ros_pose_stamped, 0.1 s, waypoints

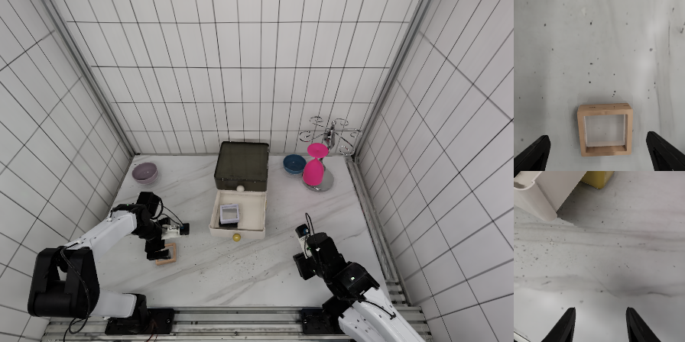R 171 -212 126, 56 26 -79, 43 -90 0, 50. L 233 261 67, 5 -20 -98, -98 -18 -1, 91. Camera -127 -62 902, 65 0 -76, 0 -100 0
right_pose: {position: {x: 0.1707, y: -0.2119, z: 0.1255}, orientation: {x: -0.921, y: -0.210, z: -0.320, w: 0.070}}
right_gripper: {position: 0.0499}
left_pose: {position: {x: 0.2333, y: 0.2612, z: 0.0668}, orientation: {x: 0.764, y: -0.637, z: 0.081, w: 0.062}}
left_gripper: {position: 0.0913}

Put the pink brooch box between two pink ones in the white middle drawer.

right_pose: {position: {x: 0.1704, y: -0.2111, z: 0.1252}, orientation: {x: -0.921, y: -0.212, z: -0.318, w: 0.073}}
right_gripper: {position: 0.0501}
left_pose: {position: {x: 0.2265, y: 0.2688, z: 0.0647}, orientation: {x: 0.770, y: -0.632, z: 0.072, w: 0.051}}
left_gripper: {position: 0.0922}
